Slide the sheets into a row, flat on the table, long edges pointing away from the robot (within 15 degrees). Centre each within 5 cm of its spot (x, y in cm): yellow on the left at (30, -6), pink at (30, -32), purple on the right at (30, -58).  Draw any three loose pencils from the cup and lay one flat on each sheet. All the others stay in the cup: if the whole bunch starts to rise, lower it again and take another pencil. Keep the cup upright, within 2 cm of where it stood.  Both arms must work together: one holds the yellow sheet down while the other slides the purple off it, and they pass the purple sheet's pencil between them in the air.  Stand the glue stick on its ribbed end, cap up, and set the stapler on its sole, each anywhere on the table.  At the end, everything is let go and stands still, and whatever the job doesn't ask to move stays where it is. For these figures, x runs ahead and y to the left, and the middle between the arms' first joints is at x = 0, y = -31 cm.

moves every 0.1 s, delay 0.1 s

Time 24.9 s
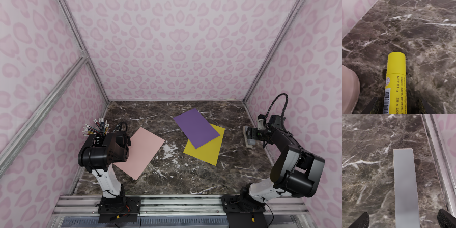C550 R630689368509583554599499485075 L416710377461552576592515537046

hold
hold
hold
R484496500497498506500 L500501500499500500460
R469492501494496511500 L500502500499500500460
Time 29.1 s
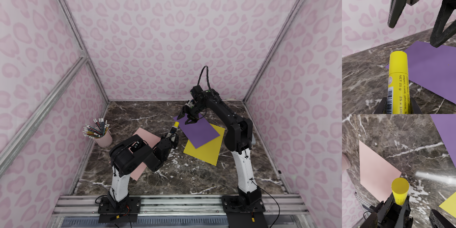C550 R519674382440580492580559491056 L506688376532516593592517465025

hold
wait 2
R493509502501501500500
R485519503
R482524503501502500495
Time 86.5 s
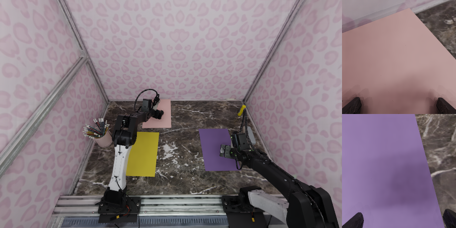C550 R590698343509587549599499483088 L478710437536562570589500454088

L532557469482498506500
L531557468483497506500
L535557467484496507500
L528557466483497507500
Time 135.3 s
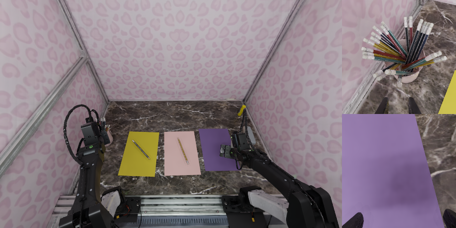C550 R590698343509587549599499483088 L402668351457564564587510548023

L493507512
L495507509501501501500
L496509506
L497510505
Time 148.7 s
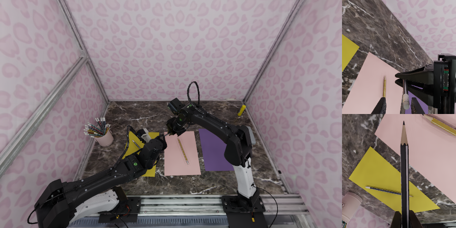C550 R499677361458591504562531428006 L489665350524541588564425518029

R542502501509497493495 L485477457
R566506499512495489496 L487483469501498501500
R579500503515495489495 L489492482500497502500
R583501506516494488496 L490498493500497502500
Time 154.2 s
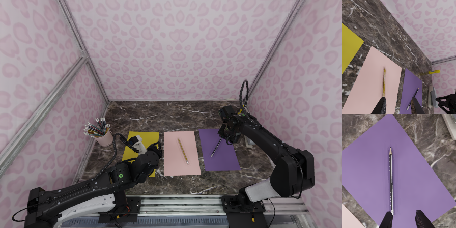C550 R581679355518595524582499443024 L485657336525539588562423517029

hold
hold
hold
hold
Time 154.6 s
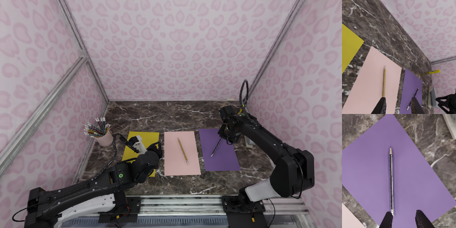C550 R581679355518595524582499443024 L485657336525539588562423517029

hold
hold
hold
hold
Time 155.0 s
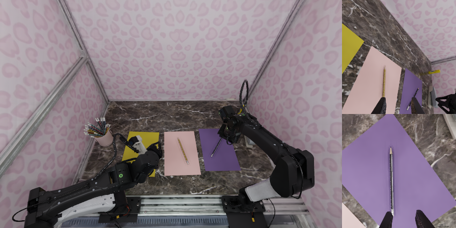C550 R581679355517595524582499443024 L485657336525539588562423517029

done
